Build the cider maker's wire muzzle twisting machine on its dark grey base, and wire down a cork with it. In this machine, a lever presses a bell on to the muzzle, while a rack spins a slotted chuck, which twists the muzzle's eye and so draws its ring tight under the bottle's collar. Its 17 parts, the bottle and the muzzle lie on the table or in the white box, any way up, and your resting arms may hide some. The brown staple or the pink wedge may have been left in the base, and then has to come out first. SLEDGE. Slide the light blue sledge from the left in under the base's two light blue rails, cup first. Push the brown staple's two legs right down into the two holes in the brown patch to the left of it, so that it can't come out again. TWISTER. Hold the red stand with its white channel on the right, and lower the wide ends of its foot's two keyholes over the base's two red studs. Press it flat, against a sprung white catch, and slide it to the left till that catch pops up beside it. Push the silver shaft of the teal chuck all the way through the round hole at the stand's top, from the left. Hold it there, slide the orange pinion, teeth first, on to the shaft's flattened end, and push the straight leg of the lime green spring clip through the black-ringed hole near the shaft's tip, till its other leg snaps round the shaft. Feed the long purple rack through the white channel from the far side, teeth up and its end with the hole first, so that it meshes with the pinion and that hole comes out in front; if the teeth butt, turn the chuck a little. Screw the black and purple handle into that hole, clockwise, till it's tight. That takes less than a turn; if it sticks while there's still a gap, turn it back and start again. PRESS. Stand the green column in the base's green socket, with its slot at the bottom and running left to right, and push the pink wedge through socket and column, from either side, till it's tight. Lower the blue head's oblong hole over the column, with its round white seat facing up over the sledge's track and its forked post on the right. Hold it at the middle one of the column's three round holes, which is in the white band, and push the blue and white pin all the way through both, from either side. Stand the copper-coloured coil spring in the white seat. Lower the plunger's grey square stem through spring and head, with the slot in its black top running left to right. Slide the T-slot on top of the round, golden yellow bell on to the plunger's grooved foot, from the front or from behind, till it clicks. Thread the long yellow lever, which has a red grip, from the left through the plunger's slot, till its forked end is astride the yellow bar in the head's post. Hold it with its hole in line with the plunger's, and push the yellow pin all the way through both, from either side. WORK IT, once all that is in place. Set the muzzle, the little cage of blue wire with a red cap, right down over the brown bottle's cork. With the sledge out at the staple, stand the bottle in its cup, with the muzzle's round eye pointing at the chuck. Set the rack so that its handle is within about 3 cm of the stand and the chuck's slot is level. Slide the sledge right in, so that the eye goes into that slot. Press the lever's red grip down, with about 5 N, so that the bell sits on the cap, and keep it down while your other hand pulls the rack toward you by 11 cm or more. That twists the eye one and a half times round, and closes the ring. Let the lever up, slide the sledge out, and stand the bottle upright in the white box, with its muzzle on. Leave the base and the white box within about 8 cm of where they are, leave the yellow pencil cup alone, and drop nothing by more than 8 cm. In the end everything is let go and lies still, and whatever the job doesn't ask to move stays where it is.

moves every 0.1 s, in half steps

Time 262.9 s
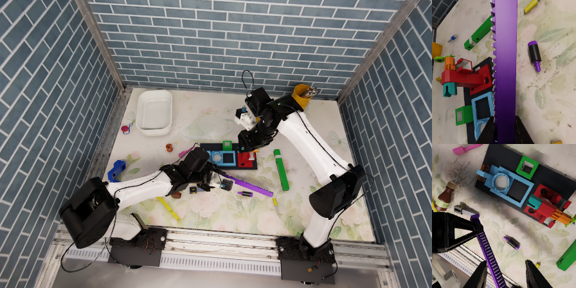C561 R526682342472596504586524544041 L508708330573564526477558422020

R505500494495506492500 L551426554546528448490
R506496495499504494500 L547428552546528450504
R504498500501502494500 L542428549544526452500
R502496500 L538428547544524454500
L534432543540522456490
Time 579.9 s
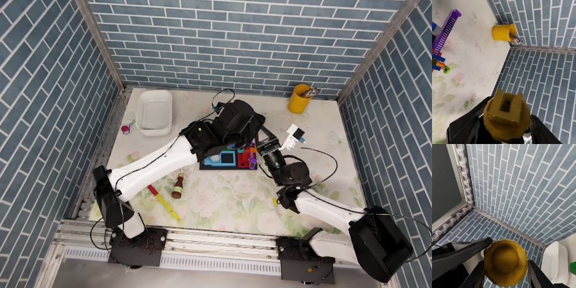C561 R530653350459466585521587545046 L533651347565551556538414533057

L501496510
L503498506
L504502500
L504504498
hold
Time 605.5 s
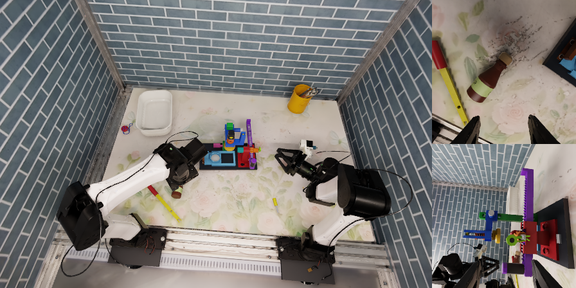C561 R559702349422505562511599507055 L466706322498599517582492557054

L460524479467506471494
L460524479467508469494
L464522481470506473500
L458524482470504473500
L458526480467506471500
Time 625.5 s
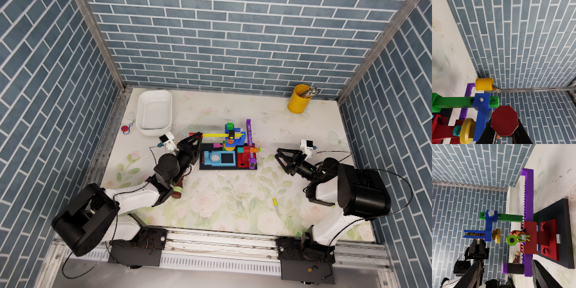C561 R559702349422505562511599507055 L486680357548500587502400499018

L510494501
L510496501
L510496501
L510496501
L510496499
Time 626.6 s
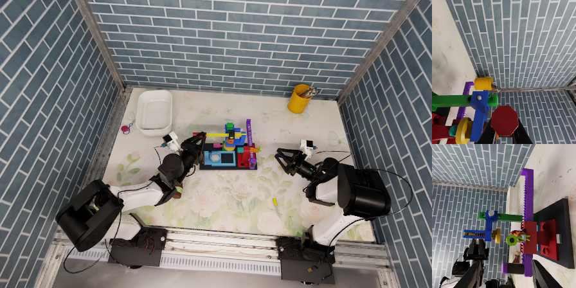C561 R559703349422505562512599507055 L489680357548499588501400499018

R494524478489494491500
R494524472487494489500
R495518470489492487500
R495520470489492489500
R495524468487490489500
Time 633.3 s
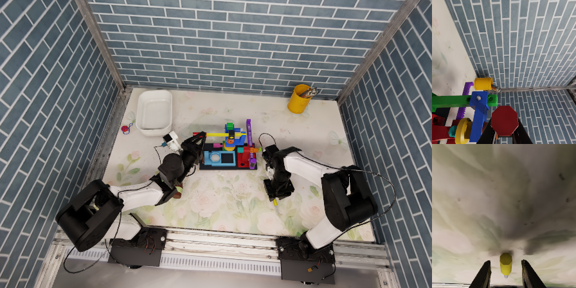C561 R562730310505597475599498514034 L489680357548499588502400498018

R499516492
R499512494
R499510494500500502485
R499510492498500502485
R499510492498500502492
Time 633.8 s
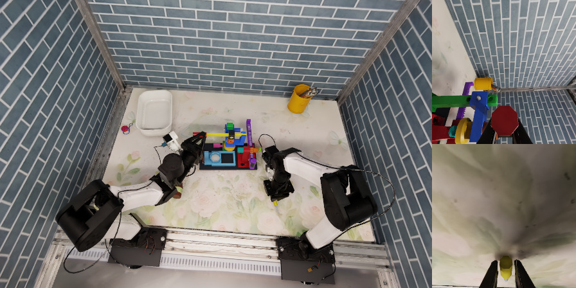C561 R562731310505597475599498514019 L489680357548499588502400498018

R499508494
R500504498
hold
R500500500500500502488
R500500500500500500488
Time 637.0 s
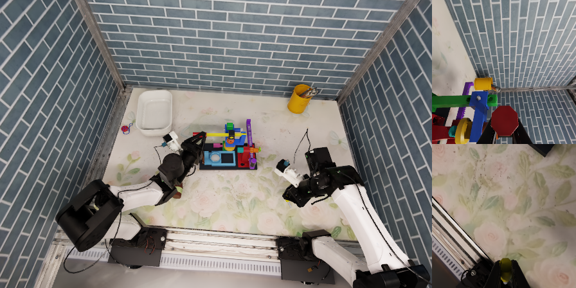C561 R561698306464593512573520565012 L489680357548499588502400498018

R446398523538474521490
R444406521536476519490
R448412523532480517490
R452420524531482515490
R456422530533484515490
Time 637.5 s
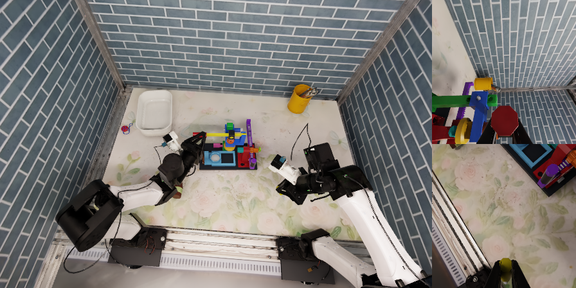C561 R552686308455587520560514578012 L489680357548499588502400498018

R457426534539482515490
R457428538543482514490
R453428540549480514490
R451426542554478515490
R454428546560476515490
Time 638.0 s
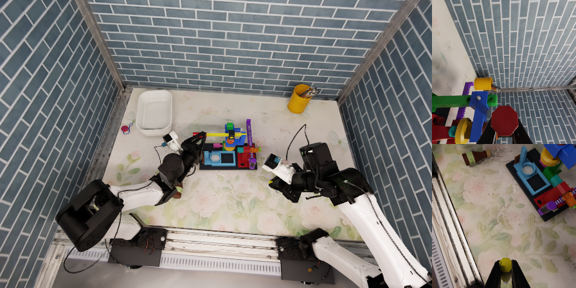C561 R544679311447580528549502587012 L489680357548499588502400498018

R456432548563476513490
R456442548565474512490
R456448546565474510490
R458450548567474510490
R458446548569472512490
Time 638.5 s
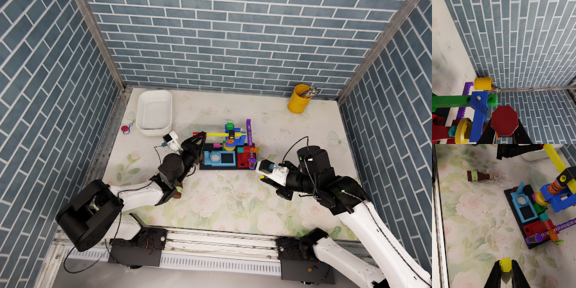C561 R537676315437568539534478592012 L489680357548499588502400498018

R460446548571474512490
R460446544571472514490
R457444540571472514490
R457442540574470516490
R459440538574470516490
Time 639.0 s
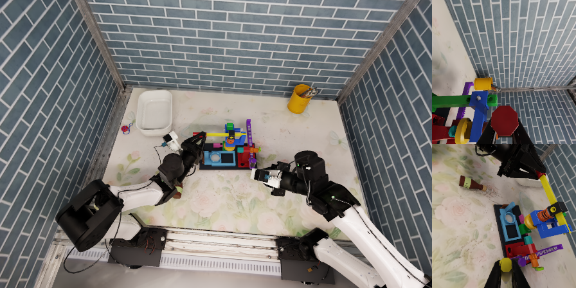C561 R531677320429553546520452586012 L489680357548499588502400498018

R461440538576472516490
R463438535576472516490
R465438533576472516490
R467436533576472516490
R469440533574474516490
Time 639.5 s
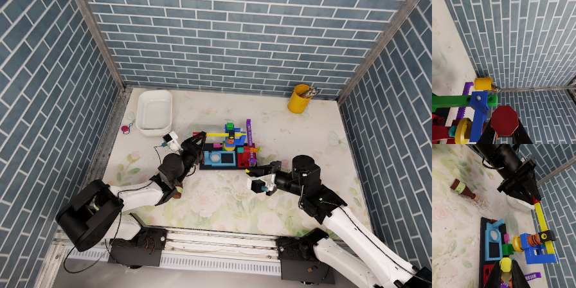C561 R525678324419536546508428569012 L489680357548499588502400498018

R471442531571476514490
R472442529571476514490
R476440526571478514490
R478440526569478514490
R478442524567478514490
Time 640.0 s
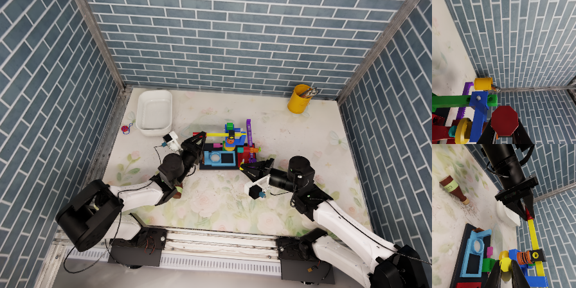C561 R520680327412522541501413548012 L489680357548499588502400498018

R480442524567478514490
R482446522567480514490
R481448518567480514490
R481450518565480512490
R484450519565480512490
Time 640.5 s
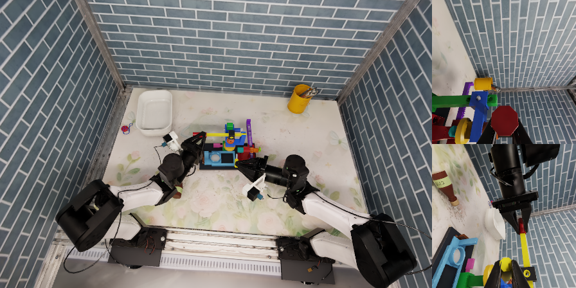C561 R516681330406510532499403526012 L489680357548499588502400498018

R488456521559484511490
R488460521555484511490
R490460523549488510490
R490458527545490510490
R493452535539494509490
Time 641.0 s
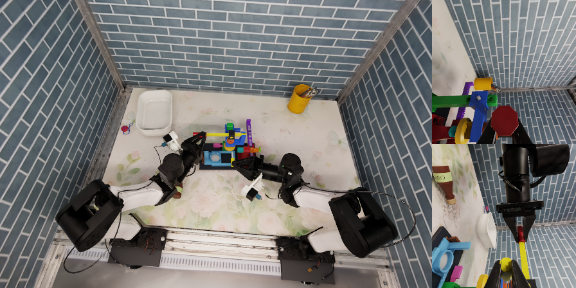C561 R513684332403504524499400510012 L489680357548499588502400498018

R495448539533496509490
R499452538529498508490
R501458530523500508490
R501462530521502506490
R501462530519502506490
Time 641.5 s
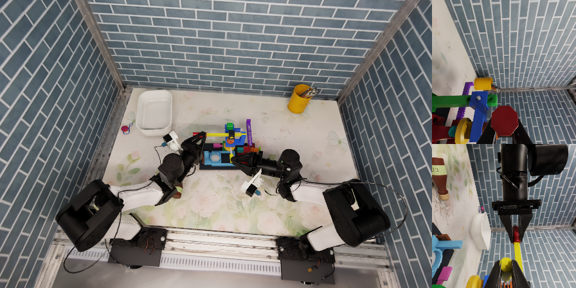C561 R512683335402501522500400504012 L489680357548499588502400498018

R503462536517504507490
R503462538517504507490
R503464532515504507490
R502464526515502507490
R502464522514502505490
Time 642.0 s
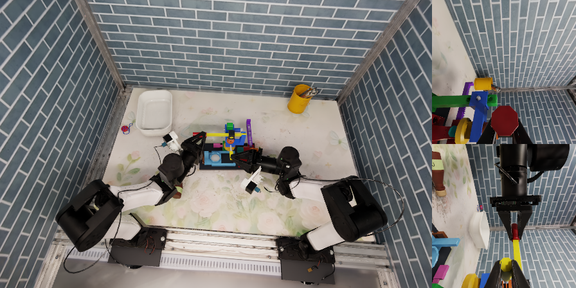C561 R512683337402501522500400503012 L489680357548499588502400498018

R504464522514504505490
R504466522514504505490
R504468522514504505490
R502470518512504505490
R501480510510502503490
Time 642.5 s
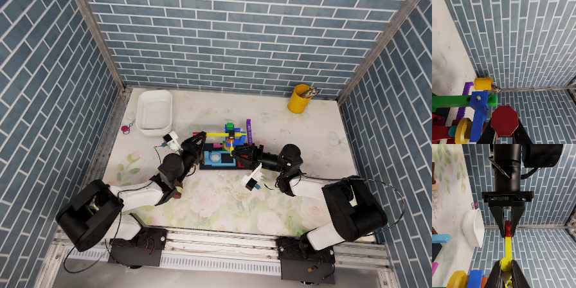C561 R513679339403498523502400498012 L489680357548499588502400498018

R500492504
hold
hold
hold
hold
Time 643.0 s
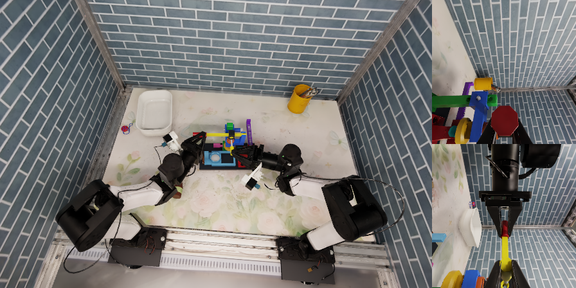C561 R513678339403497523502400496012 L489680357548499588502400498018

R501502506498502500490
R501502510496504500490
R501500512
R501498514
R501500512
R501502508
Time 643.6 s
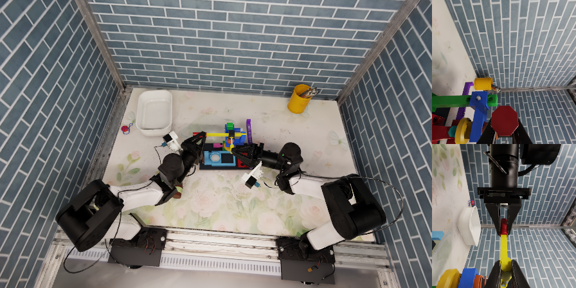C561 R513678341403496523503400495012 L489680357548499588502400498018

R500506504
R500504504
R502504504
R500504504
R500504502
R500504502
R500504500
hold
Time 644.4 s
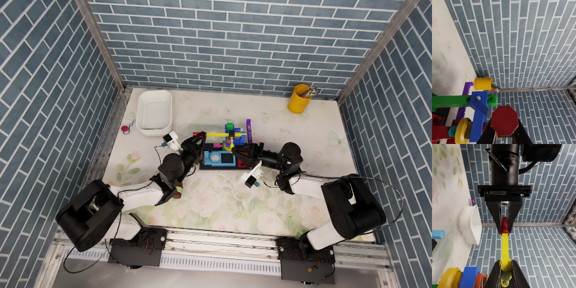C561 R513678341403497525502400497012 L489680357548499588502400498018

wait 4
R500500500500498500490
R502500500
R502500502
R502500504
R501500506
R499500508
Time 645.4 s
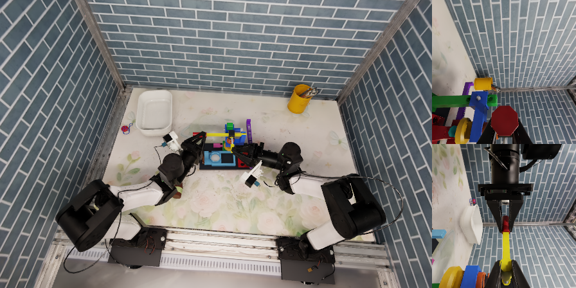C561 R513678342403497525502400498012 L489680357548499588502400498018

R499500508
R499500506
hold
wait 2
R501498508502496500490
R501500512
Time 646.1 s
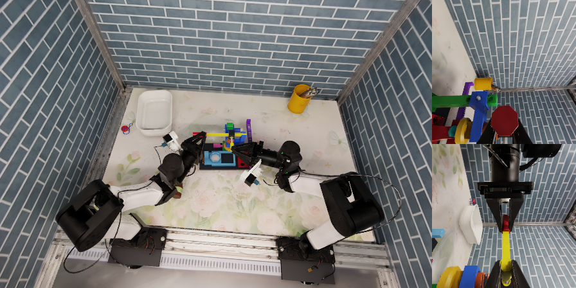C561 R513678343403497525502400498012 L489680357548499588502400498018

R500500518
R500500520
R499500514
R501500514
R501502516
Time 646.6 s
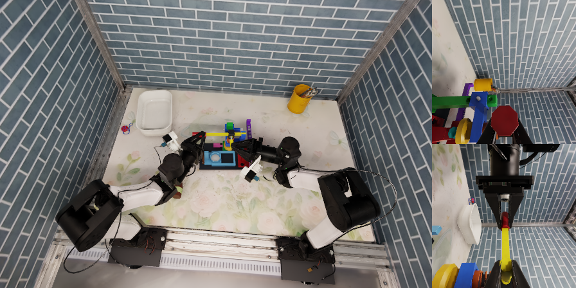C561 R512678346403497523503400497012 L488680357547499588502400498018

R502502518
R504500520
R504500518500504498490
R505500516
R505502512
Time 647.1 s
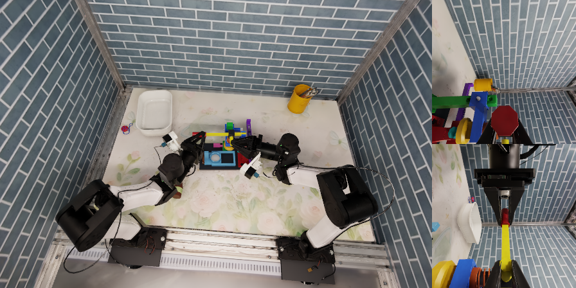C561 R512678349403497523502400498012 L488680357547499588502400498018

R505502510
R505502510
R505502510
R505502510
R505502508
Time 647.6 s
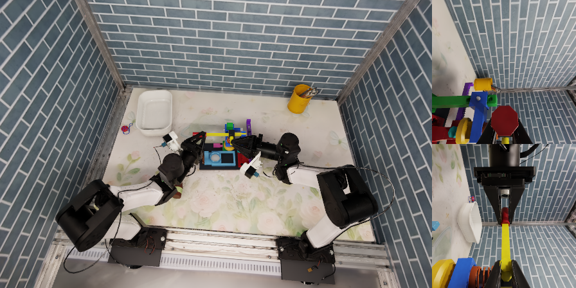C561 R513678349403497523502400498012 L489680357548499588502400498018

R503502506
R503502506
R503500506
R503500506
R502500504
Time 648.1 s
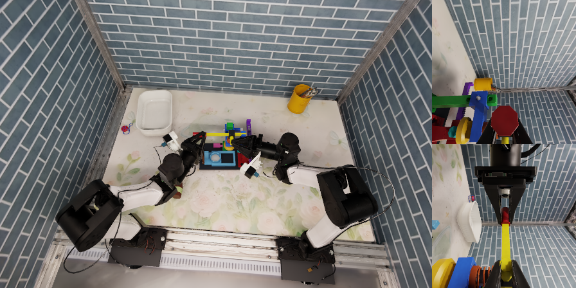C561 R513678349403497523502400497012 L489680357548499588502400498018

R502500504
R503500506
R502500504
R502500504
R502500504
R502500504
R498500498500500500490
R495500492500498500490
R495500492500498500514 L500502500500500500514
R495500492500498500506 L500502500500500500506
R495500492
R488498481502490500500 L500504500
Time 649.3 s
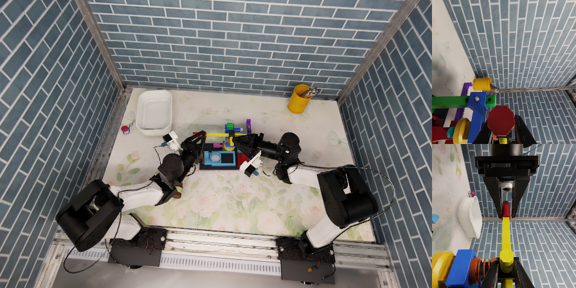C561 R514678351404498527502400498018 L489679357548498588501400497024

R486498479502488500500 L500504500
R488498479502488500500 L500504500
R490498483502490500500 L500504500
R493498487502492500513 L500504500498500500513
R495498490502496500513 L500504500498500500513
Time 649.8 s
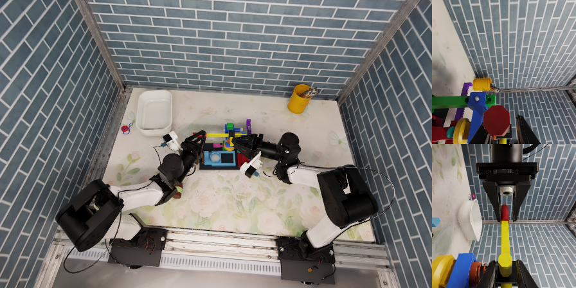C561 R513678350403498524501400497027 L489679357548498588501400497032

R495498494502498500508 L500504500498500500508
L500504500
L500504500
L500504500
R502498500 L500506500
R502498498500498500500 L498506500
R516498495 L491510489496498504500
R531498491 L484514477496498504500
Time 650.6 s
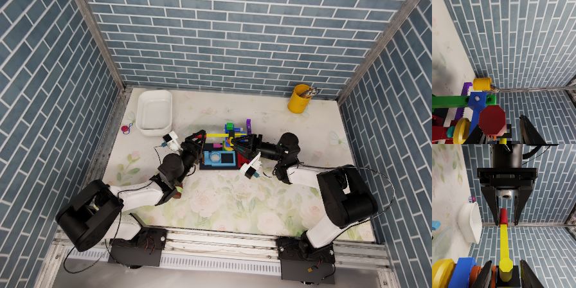C561 R513678349402498522501400497031 L489679357548499588501400498036

R547500488 L476520458495500506500
R561500487496502500500 L471530444493502511500
R561502487486510503500 L471538446487508517500
R557502489474514506500 L472546454482514524500
R549504490463520509500 L475552464478518528500
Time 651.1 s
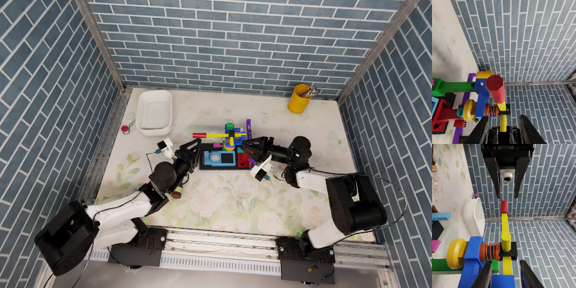C561 R523678347404498527502400502031 L485679347553502585503400500036

R546504494455526512500 L481560468477524532500
R542510494449530512500 L483570471473526536500
R542514498443534511500 L487570471473530538500
R544518502441536511500 L487558471473532536500
R544524502439536511500 L487542469477534534500
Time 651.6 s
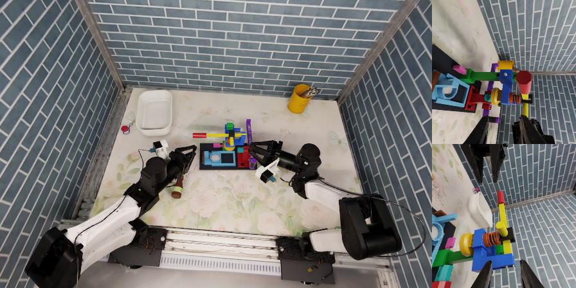C561 R530677344409501541510404525031 L480687344561522576521403512036

R546530500435536512500 L487534467479536532500
R546536500433538512500 L487536465477536534500
R548536498433538512500 L485538463477536534500
R548538496433538512500 L485536463477538534500
R548540494433538512500 L481538464477538534500
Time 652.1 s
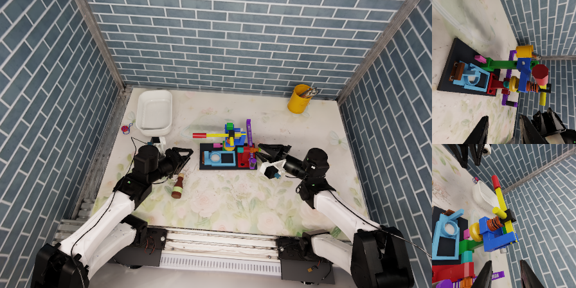C561 R537677343418510556523416549031 L475689340567542561540410518036

R549542492433538512500 L479538464477538534500
R549542490433538512500 L479538462477538534500
R551538490435536512500 L476538460475538534500
R551532492437536514500 L476538460475538536500
R551522492441536513500 L473534462477538536500
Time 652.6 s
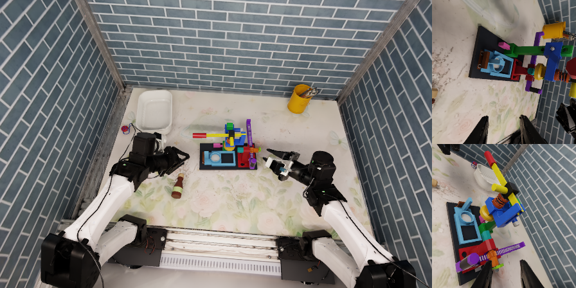C561 R545682340429526565539437567031 L471695338566563541561424521036

R549518490445534513500 L471538464475538536500
R549518488447534513500 L469540465473538536500
R551518488449532512500 L471542468473538536500
R551518488451532512500 L471540470473536536500
R549516486453528512500 L470540473475534536500
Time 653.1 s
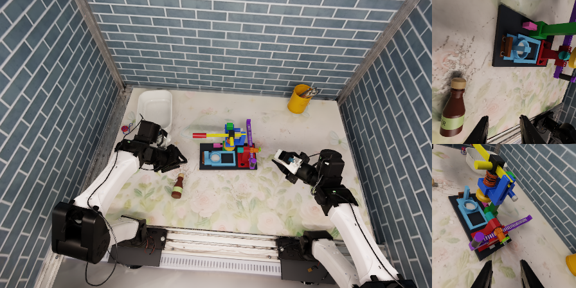C561 R554684338439541568555459573031 L467701336557581517579441516036

R547516486455526512500 L470540475475534536500
R549516486457526512500 L472540478477532536500
R549518486459524512500 L472542482477532536500
R553522483457526512500 L475542484477530534506
R555522483457526514500 L477542486477530534506
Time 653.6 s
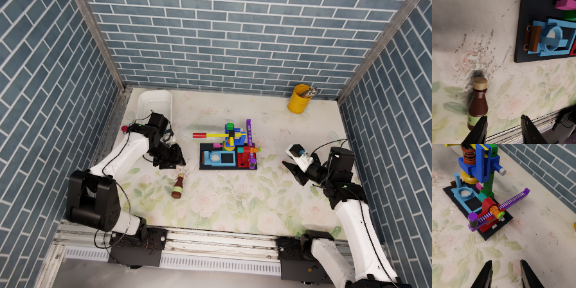C561 R565687336449554567569478569031 L464708337542591498591458508040

R553518485459524514500 L479544488475530534505
R545514486463522513500 L479544488475530534500
R529510487471514513500 L479534486478524528500
R521508488477510510500 L478530482480522526500
R517506492483510510500 L480522482482518522500
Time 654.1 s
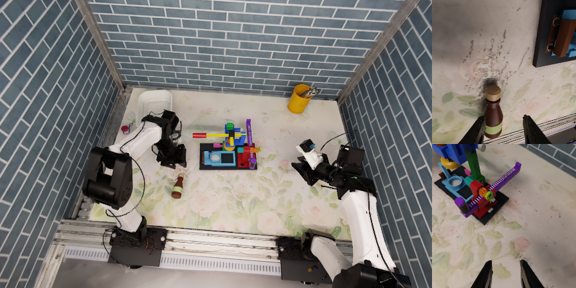C561 R574690335455564562578494563031 L463715339527595484596472498043

R518502494485508509500 L483520483482518522500
R514498497489508507500 L484518481482514520500
R510496497493504507500 L484516481483514517500
R504496498495502506500 L484516481483512517500
R502496498496502504500 L484516481483512516500
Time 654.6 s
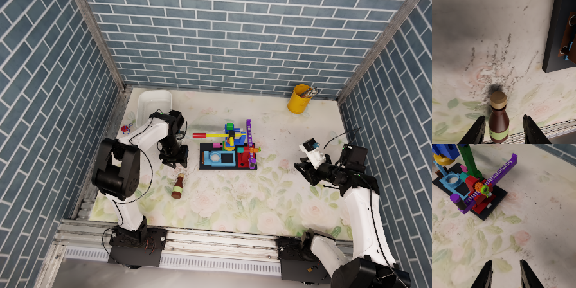C561 R576691334456567560580498560031 L462719341519596479597479493043

R500494500 L484514481483512516500
R500492500 L484508477485510513500
R500492500 L486502477487508511500
R500494500 L486500475487506509500
L486500475489504507500
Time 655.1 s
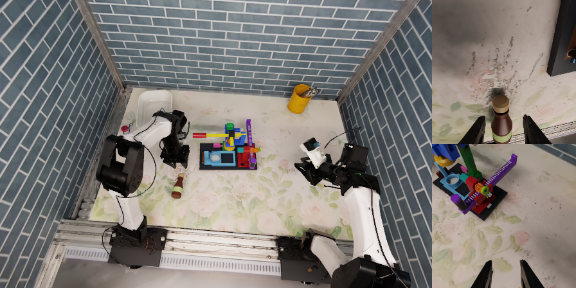C561 R576690334456567560580499560031 L462720341515596476598482490043

L486500475489504507500
L486500475489504507500
L488500477489502507500
L490502483490502505500
L495502488494500505500
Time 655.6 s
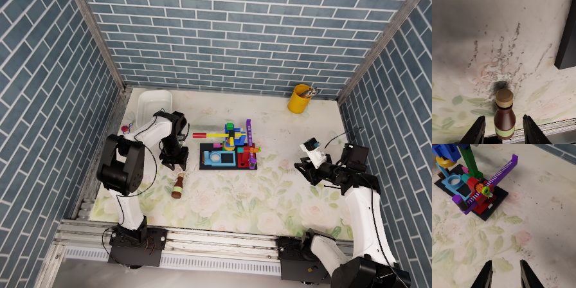C561 R576690334455567560580500560031 L461720339512595471598484489043

L497500494
hold
hold
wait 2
L506518501504498498500
L510532501504498496500
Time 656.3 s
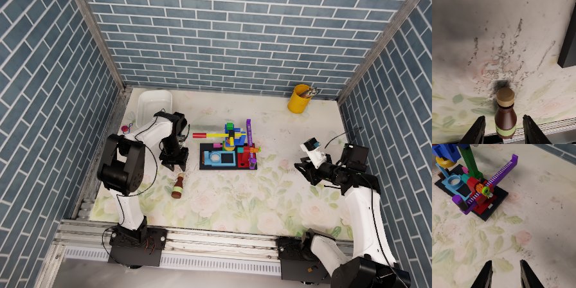C561 R576690334455567560580500560031 L460721338511595471598485489043

L512538501506498495500
L512538499
L512536499
L510532497502498498500
L510526499
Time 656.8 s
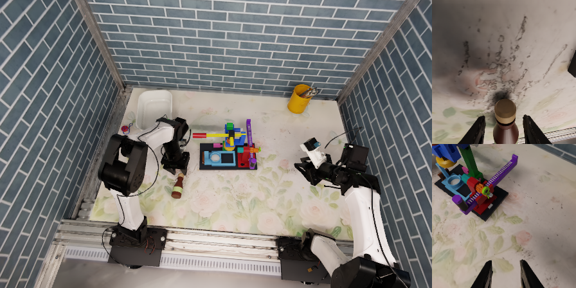C561 R576690334455567560580500560031 L461727337511595472598485488043

L508524497
L505524492498498498500
L503524488
L503524488496498498500
L503520492
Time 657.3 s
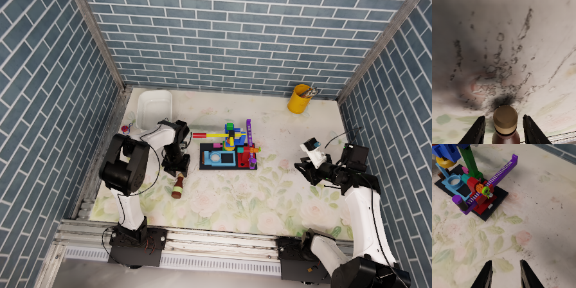C561 R576690334455567560580500560031 L461729335511595471598485488043

L504516496
L506512497
L504510498500498498488
L504508496498498498488
L504508496498498498493
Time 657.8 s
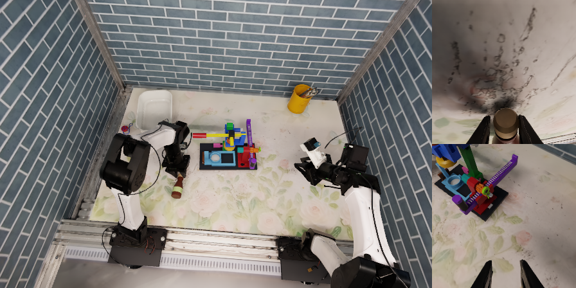C561 R576690334455567560580500560031 L461730335511595471598485488032

L504508498
L504506498
L504502498
L504500500500500498484
L502498500500500498484
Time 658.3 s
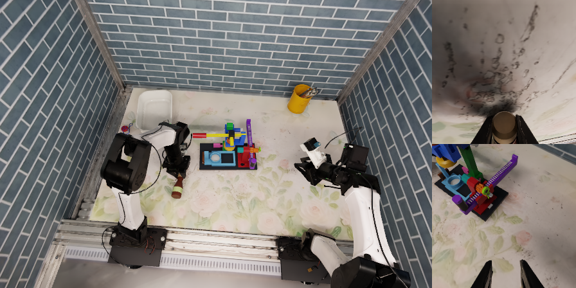C561 R576690334455567560580500560031 L462731335512595470598485489026

L500498500500500500491
L500498500500500500491
L500498500500500500491
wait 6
L498478498
L494458497498498502490
L494446503506500501490
L497438512518500498490
L493434517536500495490
